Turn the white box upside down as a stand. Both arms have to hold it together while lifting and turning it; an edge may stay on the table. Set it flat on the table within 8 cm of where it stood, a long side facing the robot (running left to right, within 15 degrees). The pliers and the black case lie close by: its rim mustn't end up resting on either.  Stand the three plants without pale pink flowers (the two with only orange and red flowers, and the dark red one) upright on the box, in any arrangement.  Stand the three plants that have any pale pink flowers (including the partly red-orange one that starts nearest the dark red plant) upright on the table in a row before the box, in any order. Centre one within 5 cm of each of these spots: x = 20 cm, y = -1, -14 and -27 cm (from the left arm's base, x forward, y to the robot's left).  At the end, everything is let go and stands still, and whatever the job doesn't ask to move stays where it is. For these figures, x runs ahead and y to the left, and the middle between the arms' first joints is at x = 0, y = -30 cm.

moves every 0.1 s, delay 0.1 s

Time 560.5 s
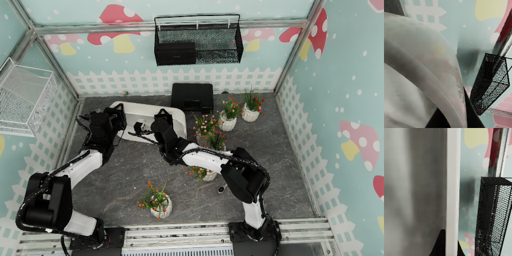C555 R473679397482513597500401513005 L430680405508516598500401516005

R484475506533483498495 L483466488533478500496
R484478503533482499495 L483469485533478501496
R488483498526486500495 L488474486526482501496
R491487494519490500496 L491479487518486502496
R494491491513494500496 L494483489512490502496
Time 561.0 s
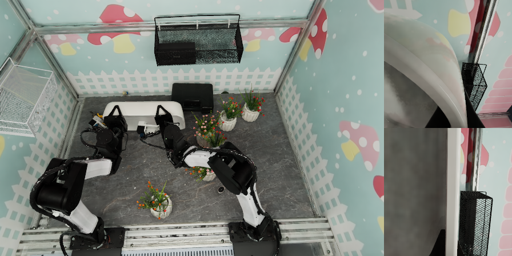C555 R469679402467487593498401486005 L426680403492488599497401488005

R496495492510496501496 L495487491509491502496
R497498492508497501496 L496490492507492502496
R499501493506497500496 L497493493506493502496
R499500493505497500496 L497493494504493501496
R498502493504497500496 L497495494503493501496
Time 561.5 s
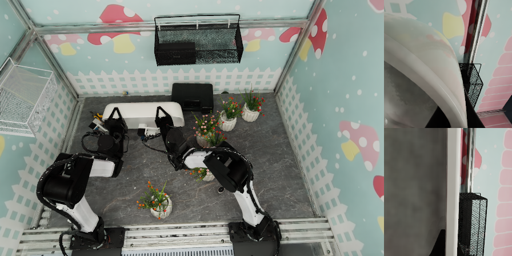C555 R468680401465481592499402479005 L426680401490481598499402481005

R498503493504497500496 L497497493502493501496
R498504493503498500496 L497498494502493501496
R498505491502498500496 L497499492501493501496
R498506490502498499496 L497500491500493501496
R498506491501497499496 L497500493500493501496
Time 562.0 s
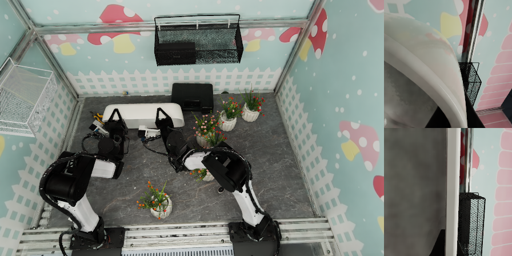C555 R468681399465478591500403477005 L426681399489478597499403478005

R498505493 L497500495499493500496
R498504495 L497499497499493500496
R497504496 L496499497499493500496
R497504496 L496499497499493500496
R497503496 L496499498499493500496
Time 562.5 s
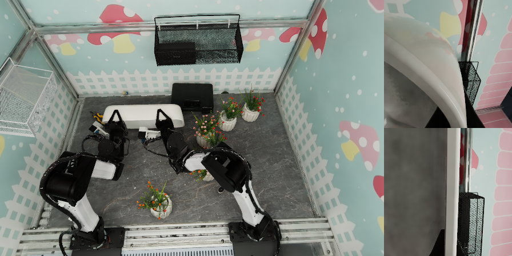C555 R469681399464478591500403476005 L426681399490477597500403477005

R498503497 L496499498499494500496
R497502498 L495499499499494500496
R497502498 L494498499499495500496
R496502498 L494498500499496500496
R496502498 L495498500499497500496
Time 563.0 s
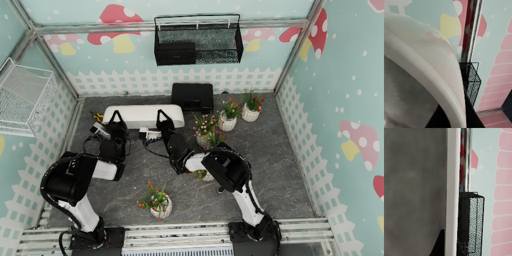C555 R469682398464477591500403476005 L426681398487478597500403478005

R497502498 L496498500499497500496
R497502498 L496498501
R497502498 L496498501
R497502499 L496497500
R497502499 L496497500
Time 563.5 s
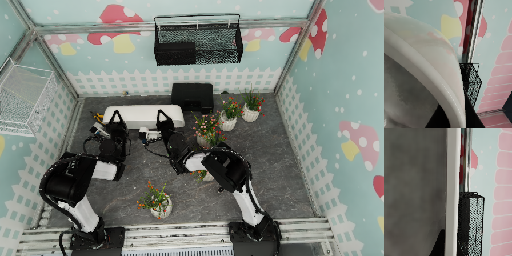C555 R469682398464477591500403476005 L426681398486479597500402479005

R497502499 L496497500
R497502499 L496497500
R497502499 L497497500
R499503495497501499530 L495502496497498501530
R500505491495502499530 L494506491494497501530
R501502482493502502521 L497504480494499499521
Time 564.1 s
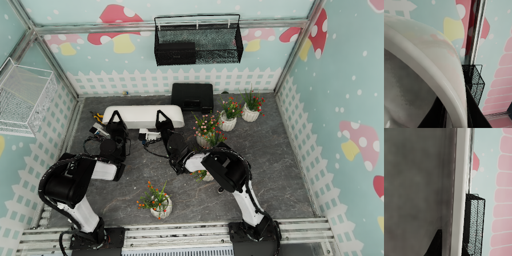C555 R467685397462481590495403478023 L425683398483483597503401484023

R509488481495503509500 L502494471499503496500
R516479489497505512500 L506487476503506495500
R520474494498508515500 L507486481505506493500
R521476496498509517500 L507486485507506493500
R522475500499509517500 L507484488508506492500
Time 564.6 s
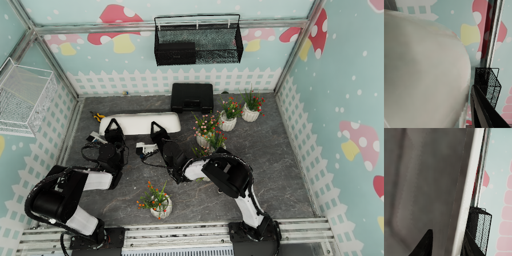C555 R463692387455494589485402486034 L423689390479496598508400498034

R521478500499509517500 L507487489507506492500
R521479501498509517500 L507489489506506492500
R521481501498509517500 L507491488506506493500
R521481503498509517500 L507491491506506493500
R520482504499509516500 L508491493506506494500
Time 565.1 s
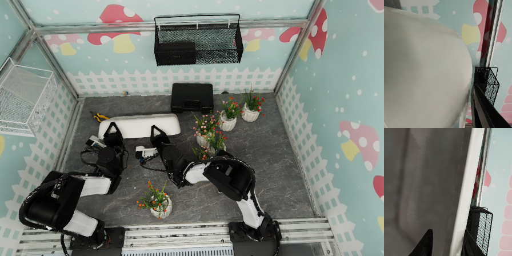C555 R463693383455496589487402489034 L423690385479498598506400499035

R520483504499509515500 L508492493505506494500
R519484502498508515500 L508494491505506494500
R518485501498508514500 L508495491504507495500
R518485503498508514500 L508494493504507495500
R518484506499508514500 L508494495504506495500
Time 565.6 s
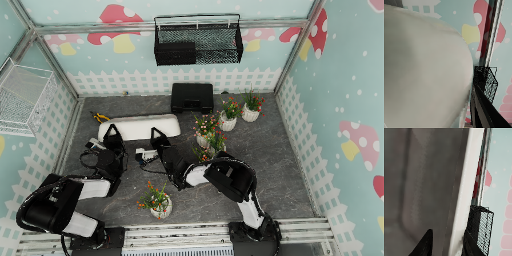C555 R463694381455497589487401490034 L423690383479498598505400499035

R519484508499509514500 L509494497504506495500
R519484509499509514500 L509494498505506496500
R519484509499509514500 L509494498505507496500
R519484509499508514500 L509494498505507496500
R518484509499508513500 L508494498504506496500
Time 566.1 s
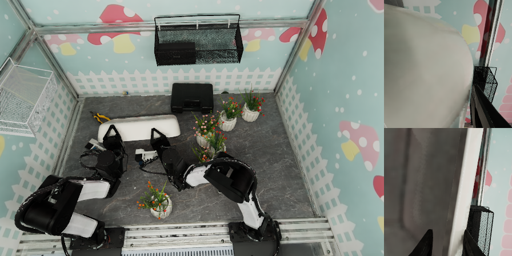C555 R464694380455497589489401492034 L423690382480498598504400499035

R515484508500507511500 L507493500504506496500
R512484507501506509500 L506493501504505497500
R508485505502504507500 L505493501504503497500
R502487501503501505500 L503493500503502497500
R497489499503499504500 L500494500503500497500
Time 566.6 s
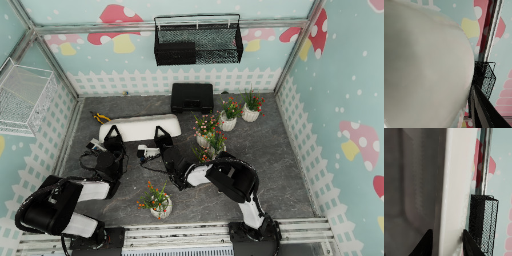C555 R468692383464496593496400494034 L425690382485497599503400497035

R496490498503498503500 L499495500502499498500
R496492498502498502500 L498495500
R496494499 L498496500
R496496499 L498497501
R496496499 L498497501
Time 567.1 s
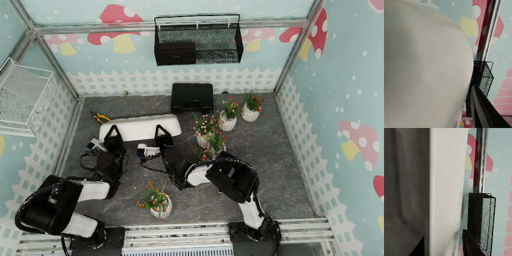C555 R468691383464494593498400493034 L426689382485496599501400496035

R497496499 L498497501
R498497500 L498498501
R498497500 L499498501
R498498500 L499498501
R498498500
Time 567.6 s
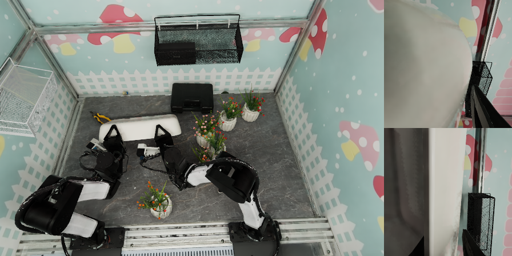C555 R468690382463494593499400493034 L425689382485495599501400496034

hold
hold
hold
hold
hold
R500506494496500498540 L500511493493500502540
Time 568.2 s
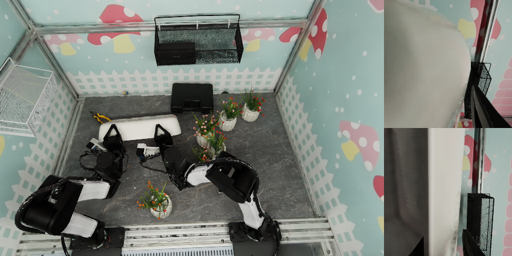C555 R468690383463493593499400492034 L425688382484495599501400495034

R501512488491501497540 L498522487486499503540
R501512484489500498539 L498518482485499502538
R500515480487499499518 L497516480486499501518
R503525482485499499510 L497527481484499501509
R504535484483499497500 L497537483482499502500
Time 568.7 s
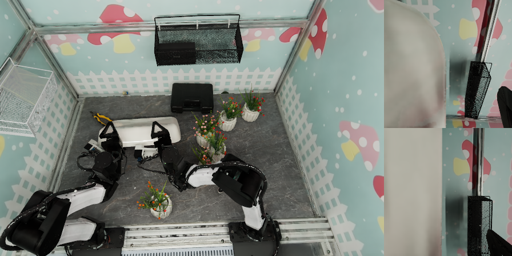C555 R466687377460498591501400499091 L425686378484501599500400501091

R504544486482499496500 L498544485480499502500
R503546486481498496500 L498546486479499502500
R503545487481497496500 L498543489479499502500
R503544489481496496500 L498540491480499502500
R503541494481496497500 L498535497481499501500
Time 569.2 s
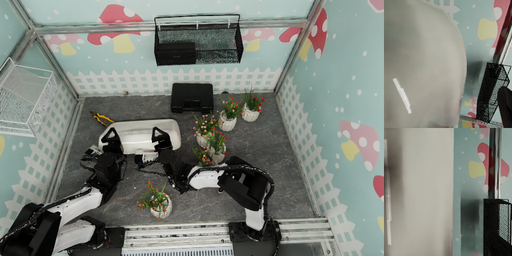C555 R466696374456515589499401516091 L426697375484520597501402520091

R504539498480497498500 L499529502482499501500
R504535504480497498500 L500525508483499500500
R505531510481498498500 L501526511482500500500
R505528514482499499500 L498527514482500500500
R504529514482499498500 L496525515483499500500
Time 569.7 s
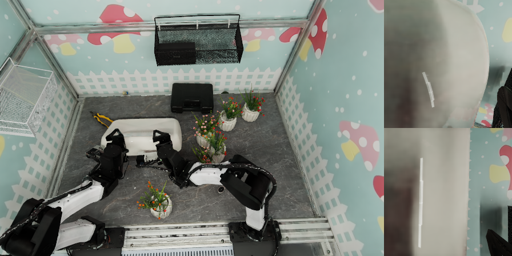C555 R465702376452530582498406534091 L427703379483536592501407537091

R504530515482500498500 L496525514483499501500
R504532516482500497500 L497525513483499501500
R504534515483501497500 L496524511483499501500
R504534514484501497500 L495523509484499500500
R501526512487501499500 L494517507487498500500
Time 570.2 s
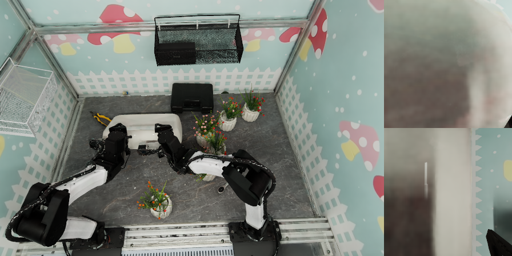C555 R466703383450540577499411545091 L427706386483548586501413549091

R499519512491501501500 L493513506490497500500
R498521503493500502500 L494513494493497500500
R498526495495499502500 L494515482495497500500
R499531484497498503500 L493519473498497500500
R500534477499497504500 L492520467500497500500
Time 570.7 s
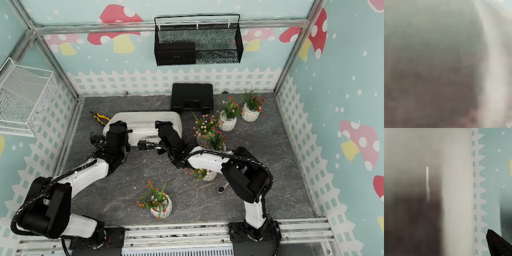C555 R465704385448542574501413550091 L426709387482552583500415553091

R506540474500497503500 L490522468503497500500
R507536473502497503500 L489523471504497500500
R508530477503499503500 L487523474504497500500
R510527479503500502500 L486519478505497500500
R510526481503500501500 L487518480505498501500
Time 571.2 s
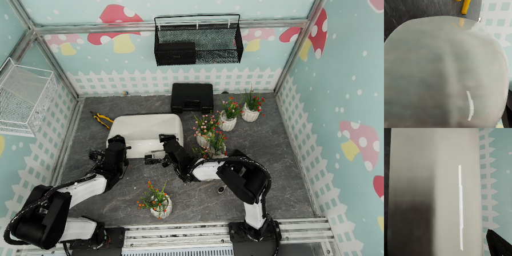C555 R468717375445542572500413550091 L423718376481552584500415553091

R511527483 L486520480503499501500
R509523489 L489516484
R511521490501503499500 L487515484498498502500
R512519491500504498500 L485514485497497503500
R515521490499504497500 L483517482495497503500
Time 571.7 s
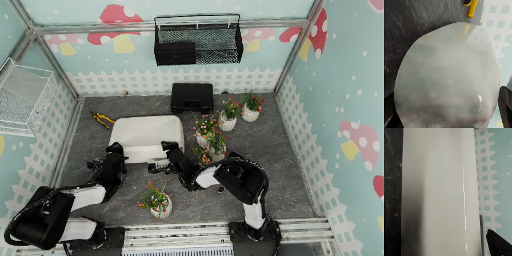C555 R471722370442539572500412548091 L421723371481549585499413549091

R515521491498504496500 L483516482495497503500
R513518494499504497500 L486512485496497503500
R511515492499504498500 L490509487497498502500
R510513491499503498500 L492507486
R509514489498503498500 L492506485498499502500
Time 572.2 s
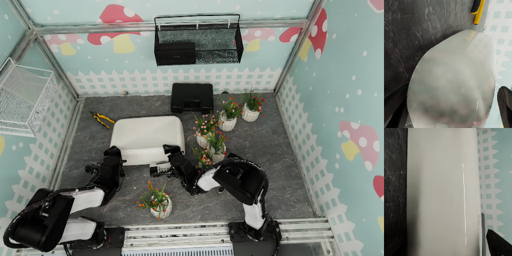C555 R472724367443540572499412548091 L418725367480550584499414551091

R508513488498502497500 L493506485
R509513487498502497500 L494506485499500502500
R510513488498503497500 L495506487
R511513492498503497500 L495506489
R511513495497504497500 L496504493
